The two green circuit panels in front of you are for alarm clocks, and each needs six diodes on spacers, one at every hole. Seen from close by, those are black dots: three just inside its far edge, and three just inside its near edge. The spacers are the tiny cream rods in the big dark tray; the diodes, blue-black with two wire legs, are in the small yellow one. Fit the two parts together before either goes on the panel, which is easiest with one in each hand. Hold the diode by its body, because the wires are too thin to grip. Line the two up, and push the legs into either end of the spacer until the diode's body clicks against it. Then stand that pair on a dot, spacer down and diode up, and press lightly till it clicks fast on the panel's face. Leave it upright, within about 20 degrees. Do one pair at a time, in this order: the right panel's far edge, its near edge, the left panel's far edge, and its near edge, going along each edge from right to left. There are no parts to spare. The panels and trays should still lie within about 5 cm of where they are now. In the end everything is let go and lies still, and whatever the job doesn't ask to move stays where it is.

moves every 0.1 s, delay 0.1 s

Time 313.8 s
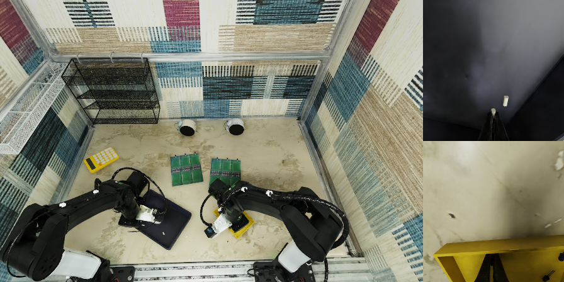C551 R518719321502600494447506584003 L425718328500600498488498401002

R489460511499506526500 L514457504499501475500
R483461513499505528500 L522460503498503473500
R477463516499504529500 L532468504497504472500
R474463518500504530500 L537472506497504471500
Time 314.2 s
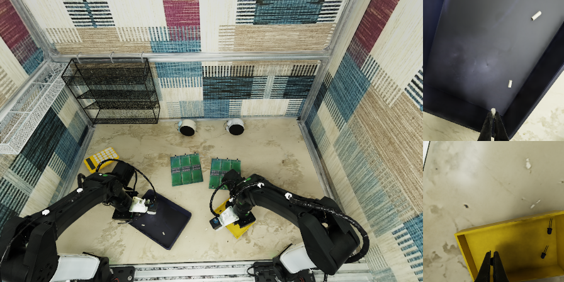C551 R517711322482598490455501589003 L427708330519598498491500400002

R472463521500504530500 L541477509497503470500
R471462523501504531500 L542480511497502470500
R471462525502505531500 L543481515498501469500
R471463526502505531500 L544481519500501469500
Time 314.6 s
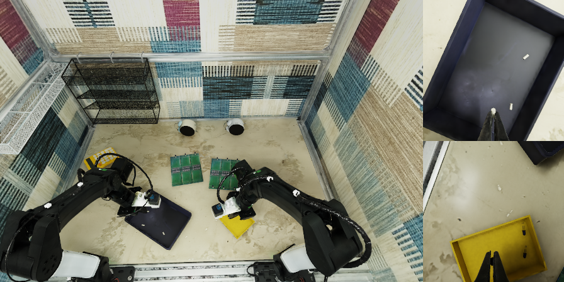C551 R512704326455588485465498594003 L438705332544589491490496401002

R470464528503505531500 L544480523502500468500
R470463530503506532500 L544479524502499468500
R470462531504506532500 L544477524502499467500
R471461532503507532500 L544477524502499467500
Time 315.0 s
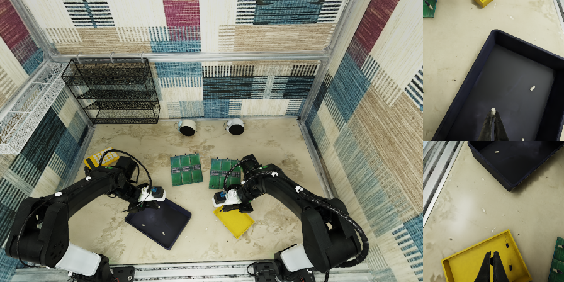C551 R507698330436575485473495596003 L447704336563577490490496401002

R472461531503508531500 L544477523502499467500
R473461531502508531500 L544477521501499467500
R474462529502508531500 L544478519500499468500
R476464529501508531500 L542479519500499468500
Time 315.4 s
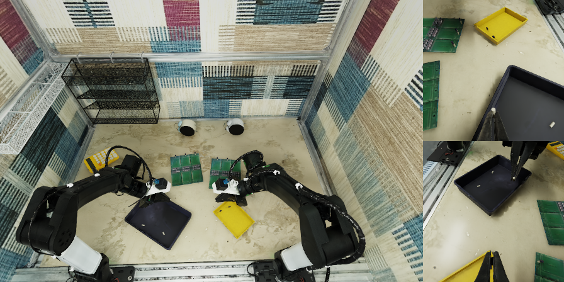C551 R499690337416553491485494599003 L459702342583556492492497400002

R476464529501509531500 L541477520501500467500
R475462531502509531500 L540475520501500467500
R474463530504508530500 L539472519502500468500
R474463528506507529500 L535470518504501470500
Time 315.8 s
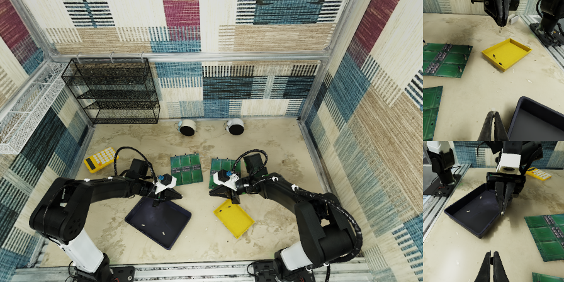C551 R494688342405531497498501600003 L470703345594533493495492400002

R476463524508506526500 L529468516506501474500
R479466519510505523500 L524467513507502477500
R482468515511505521500 L520467509507502480500
R485470512512505519500 L517468505508502483500
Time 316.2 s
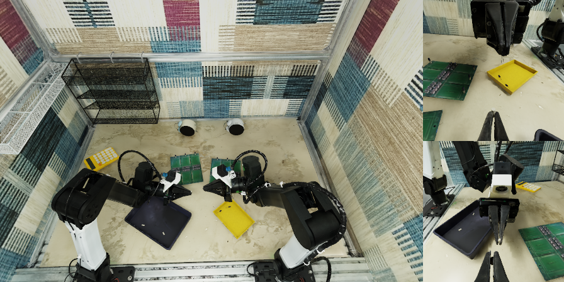C551 R489688346402518501502507600003 L478701349598517494496491401002

R489470511513505516500 L513472503508502486500
R492469511514506514500 L510476501507502489500
R493471510514506512500 L508480501507501491500
R493476509513505510500 L509482501506501493500
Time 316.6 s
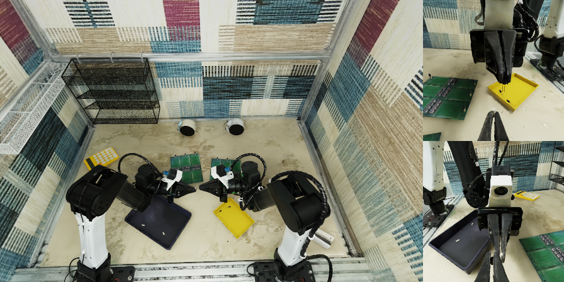C551 R485687347400507502503507600003 L482697349600505493494492400003

R493480508512505508500 L510484501506500494500
R496481508512505507500 L507486503506500496500
R497480508512505506500 L505488505506499496500
R499480508511505506500 L502489507506499497500
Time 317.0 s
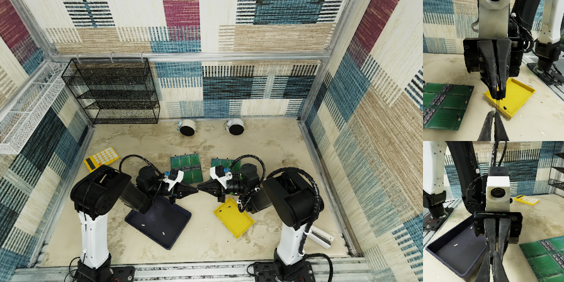C551 R484687347400504502503506600003 L484695348600503491492492401003

R499481507510505505500 L502490507506499497500
R499482507510504505500 L502490506506499497500
R499483507510504505500 L502490506506499497500
R499483506509504504500 L501492505505499498500
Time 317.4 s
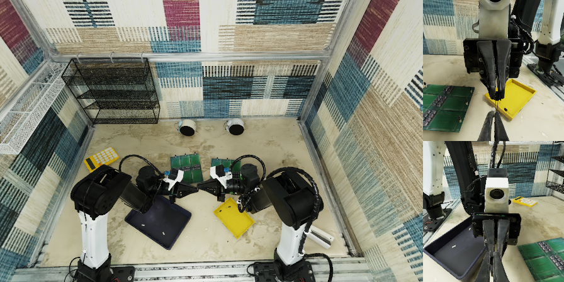C551 R484686348400503504504504600003 L484694348600502492492495400003

R499486504508503504500 L501495504504499499500
R500489503506502503500 L500498502
R500491501505501502500
R500495500
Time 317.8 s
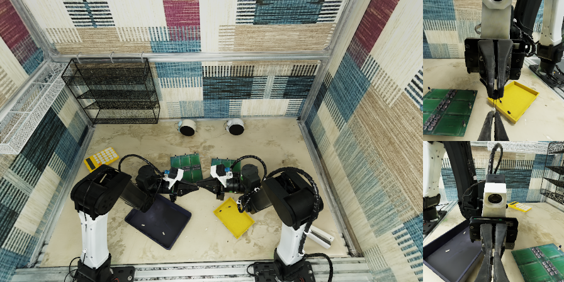C551 R483684349400500507507499600003 L484693349600501492492497400003

R500497500
R500497500
R500498499
R500498499
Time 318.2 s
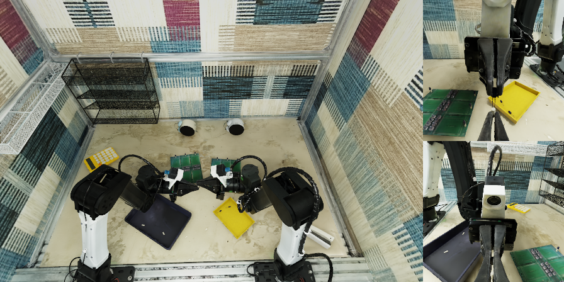C551 R483683349400500507507498600003 L484693349600501492492498400003

hold
hold
hold
hold
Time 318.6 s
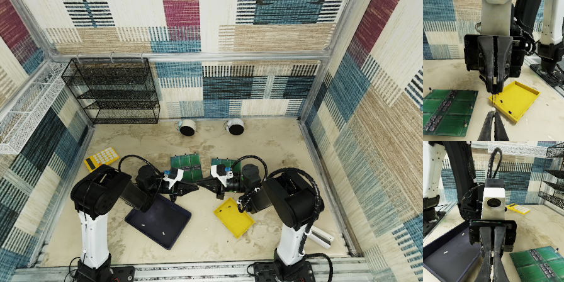C551 R483682349400499507507496600003 L484693349600501492492498400003

hold
R500506500498499499500
R500510500496499498500
R500511500496499498500
R500514501495499498500
R500516501495499498500
R500519501494499497500
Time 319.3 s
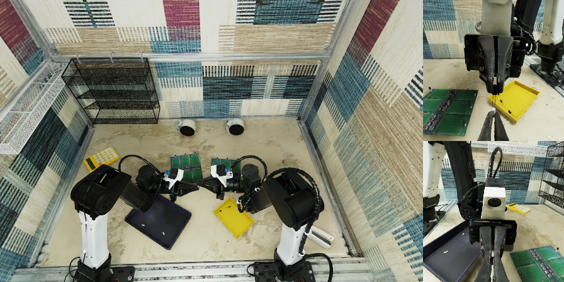C551 R483683349400500507507498600003 L484693349600501492492498400003

R500518501494499497500
R500517501494499498500
R500518501494499498500
R500516501495499498500
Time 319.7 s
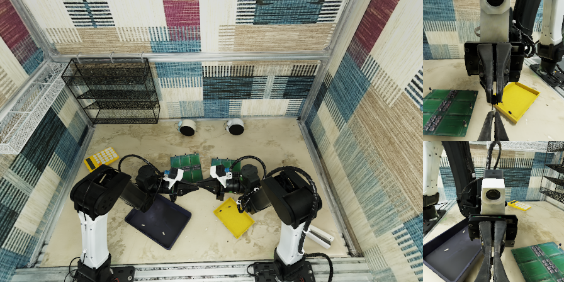C551 R483686349400502507507501600003 L484693349600501492492498400003

R500511501497499499500
R500509501497499499500
R500509501497499499500
R500509501497499499500
R500509501497499499500
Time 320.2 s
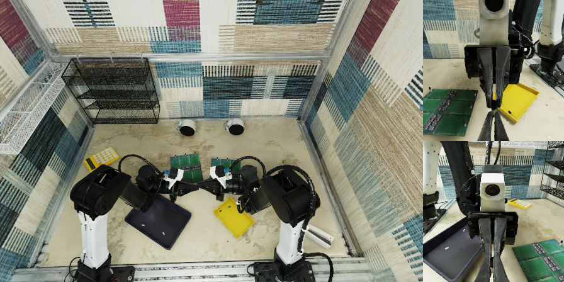C551 R483687349400502507507501600003 L484693349600501492492497400003

R500509501496499499500
R500507500497499499500
R500504499
R500504499
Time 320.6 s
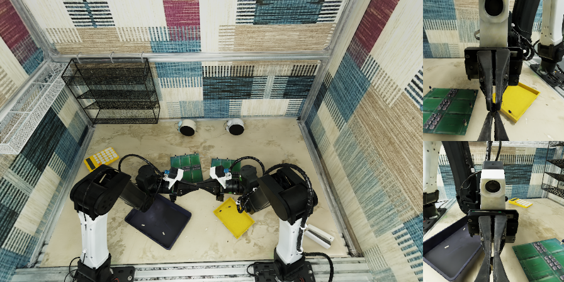C551 R483688350400502506506501600003 L484693349600501493493497400003

R500504499
R501504500
R501504500
R500503499
R500503499
R500503499
R501503500
R501503500
R501503500
R500503499
R500503499
R500503499
R501503500
R500499500500500500540
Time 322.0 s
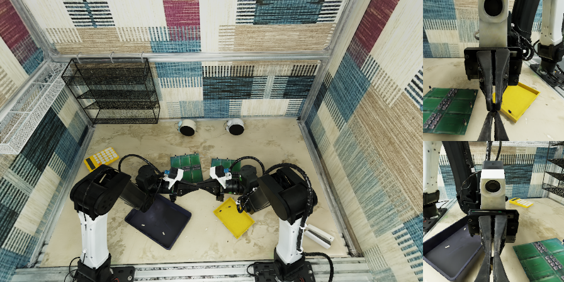C551 R483688349400502506506502600003 L484693349600502493493497400003

R500496500501500500540
R502490500504500502535
R504480500509500504513 L500505501496500501500
R503475500509502497507 L499507501495500502500
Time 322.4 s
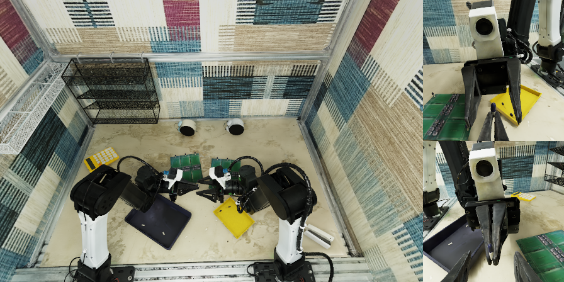C551 R483692349400506505506509599054 L484691349600499492492502400003

R502473500508505489500 L499507501495500502500
R501469501509508483500 L499507501495500502500
R500474504508509479500 L500506501496500502500
R499486505504510476500 L500505501497500501500
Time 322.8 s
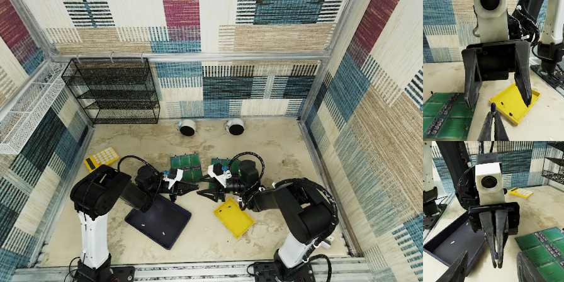C551 R484685348402516509511507599055 L484692349600500492492500400003

R500494505502511474500 L500503501
R500495503502511473500 L500502501
R499492504503511474500 L501502500
R498490506505511474500 L500502500
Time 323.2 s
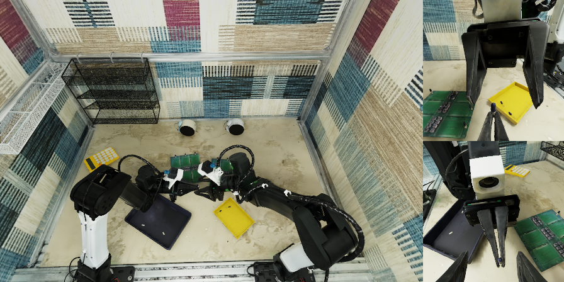C551 R483686347412546515521508597055 L485692349600500492492499400003

R498490507506512475500 L500502500
R501492510506509482495 L500502500
R504492513507507490495 L500502500
R504494516507505496492
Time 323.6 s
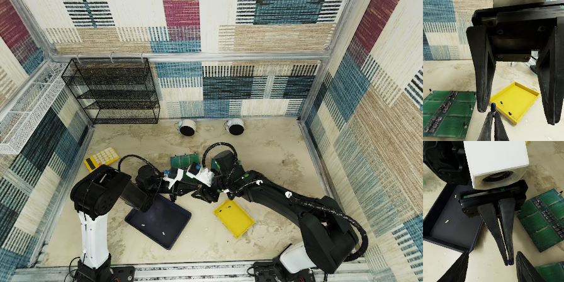C551 R482689345427566518529506596051 L485692349600501492492498400003

R501492517507503500492
R497488518508502502492
R496485519509502504492
R494482519510501505494
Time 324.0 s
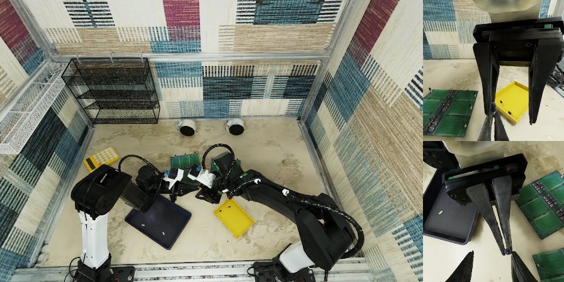C551 R485694345432571517532508595039 L485693349600501492492498400003

R493479518511501506500
R493477518511500506500
R492476517511500506500
R492476517511500506500
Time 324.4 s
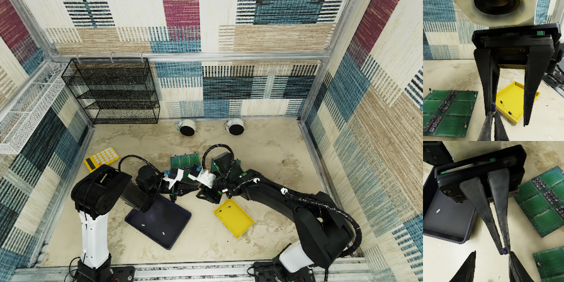C551 R485695346433572517532508594037 L485693349600500492492498400003

R492475516511500506500
R492476516511500506500
R493478514510500506500
R494483510508500505500
R496487506505500504500
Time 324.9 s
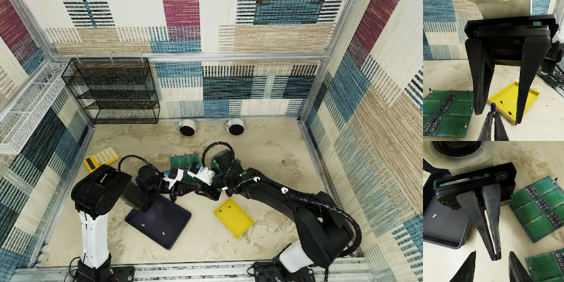C551 R483691349430568522532503595037 L485693349600500492492498400003

R498491503503500502500
R499494501
R500498499
hold
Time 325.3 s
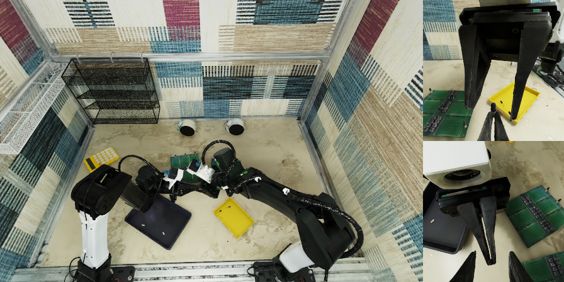C551 R483688350429566524532500595037 L485693349600500492492498400003

R501502498
R501502498
R501502498
R501502498
R501502498
R501502498
R501502498
R501503499
R501503499
R501503499
R500503499
R500502499
hold
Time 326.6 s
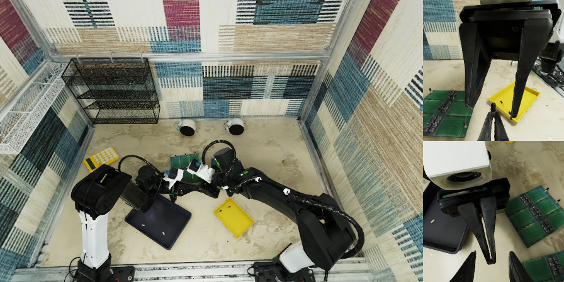C551 R483688350429566524532500595037 L485693349600500492492498400003

R500501499
R500501499499500500495
R500500499499500500495
R500500499500500500492
R500500500500500500492
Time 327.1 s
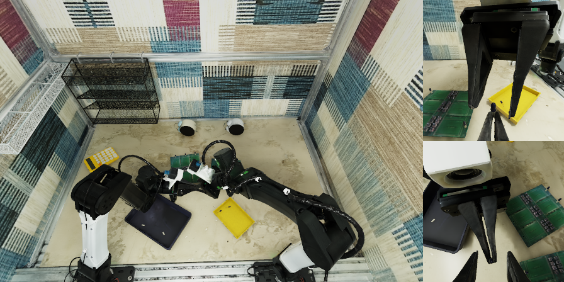C551 R483689350429567523532501595030 L485693349600500492492498400003

R499500500500500500492
R500499500500500500492
R500500500500500500492
R500500500500500500492
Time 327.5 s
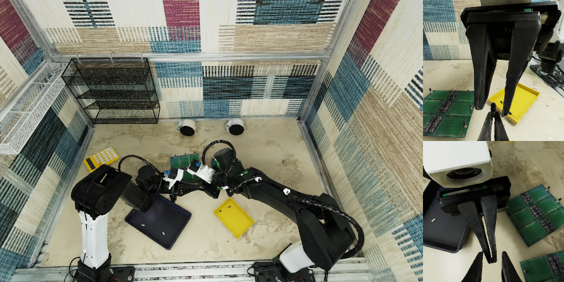C551 R483689350429567523532501595018 L485693349600500492492498400003

R500500500500500500492
R500499500500500500494
R500499500500500500495
R500500500500500500495
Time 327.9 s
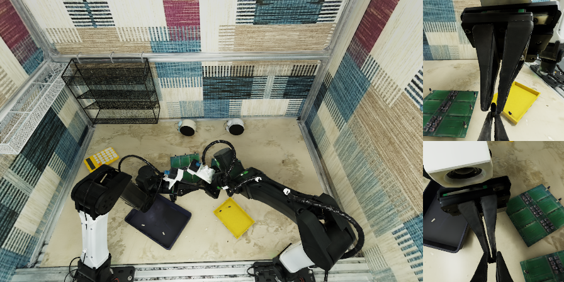C551 R483689350429567523532501595006 L485693349600500492492498400003

R500499501500500500495
R500499501
R499499500
hold
R499499500500500500506 L500501500500500500528
L500501500500500500528
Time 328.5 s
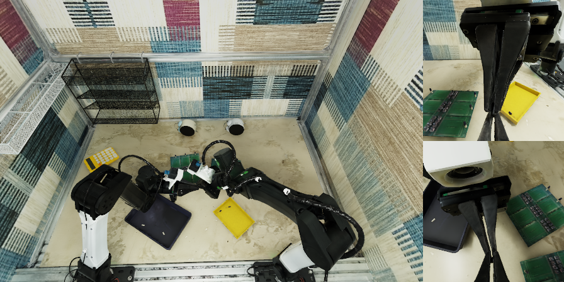C551 R483689350429567523532501595004 L485693349600500493493498400013

R502497501500501501500 L498502500500500500517
R504495501501503501500 L496502500
R505500515501508502500 L489500500
R507507529502513502500 L482498500
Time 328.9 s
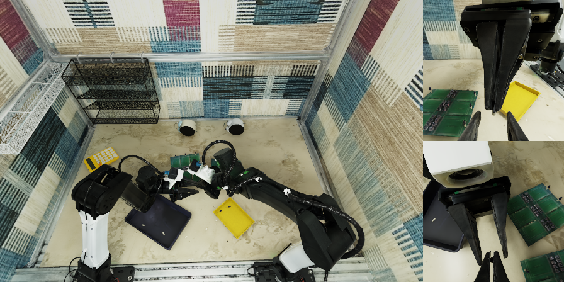C551 R483688350430567524533501594004 L484693349600501493493498400029

R507509529502512502500 L483498500
R503519533502512501500 L486499495495497500500
R499525535501513502500 L491497491491493500500
R497526534501512502500 L492496492489491500500
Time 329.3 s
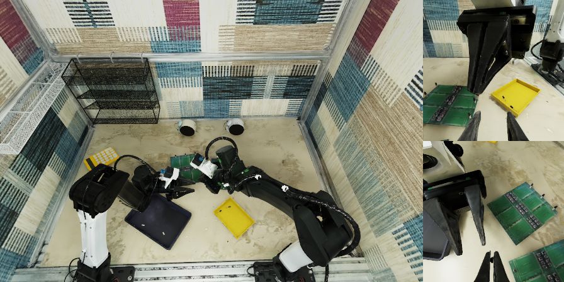C551 R485690357432566532543500590004 L480694350600501495495495400029

R495528535502513502500 L491491495489488500500
R493525534503513503500 L490488498491487500500
R492523533504513503500 L490490498491487500500
R494515525504510503500 L493492500493490499500
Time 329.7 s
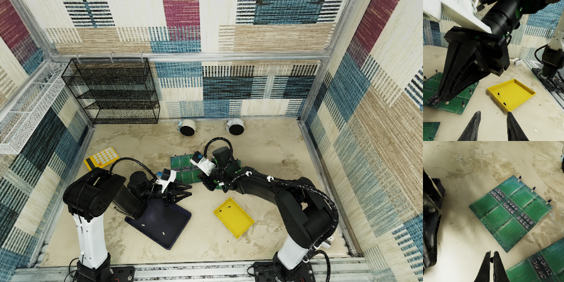C551 R484701367437567540555501584004 L477694347600503505506481402029

R491511517504509503500 L492495499492489500500
R489508512504508503500 L491495498491489500500
R487512508503507503500 L491493497492489500500
R489515506502506502500 L492493499493490500500
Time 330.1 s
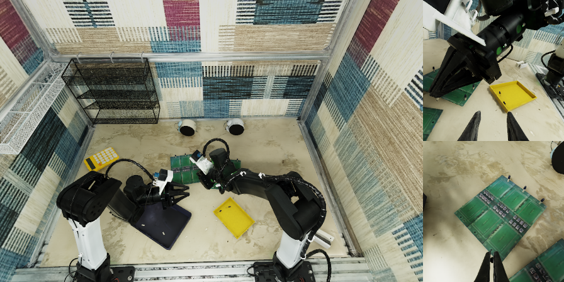C551 R482703371439565546560499580004 L475694347599504514514474405029

R493512506502505502500 L494496499494492500500
R497511504501504501500 L494498498493493500495
R499512502 L493498497492492500495
R500515500499502499500 L493497495492491500492
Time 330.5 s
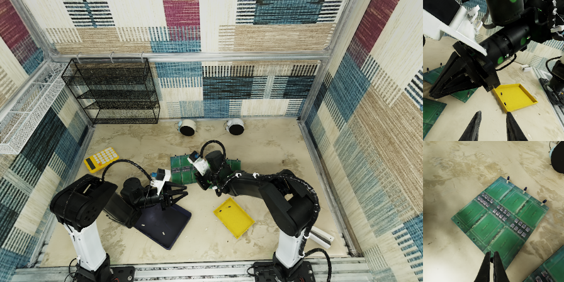C551 R480705372441564549563499577004 L473694347597506522522467408025

R500518499 L492496495492491500492
R500519498 L493497496492492500492
R500516498 L494499498494494500492
R500513498 L496500499496496500495
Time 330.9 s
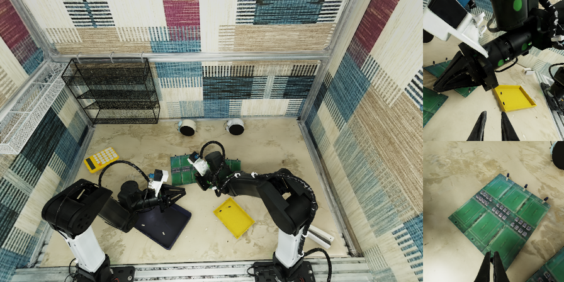C551 R480707372441565549564500577004 L471693346596507527528461412015

R500511498 L497500498498497500500
R500511497 L498499497
R500512497 L498499497
R500511497 L499497498
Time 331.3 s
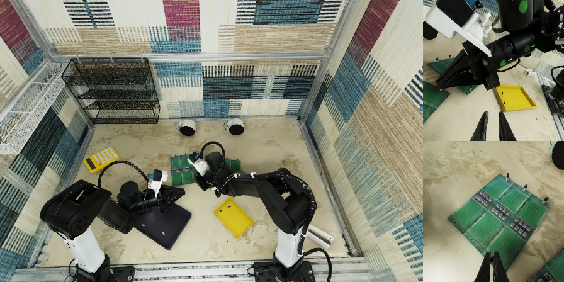C551 R480709372441565549564500577004 L471694346595509530530458414012

R500506498 L499497499
hold
hold
hold
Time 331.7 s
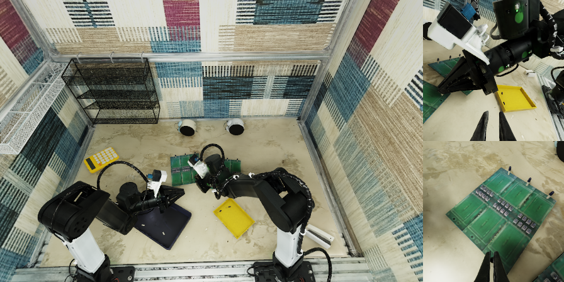C551 R480710371442565549564500577004 L470693346595508530531459414012

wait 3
R502500501
R503500502
R503500502
R503500502
R502501501
R502500502
R502500502
R502500502
R502500502
R502500501
hold
hold
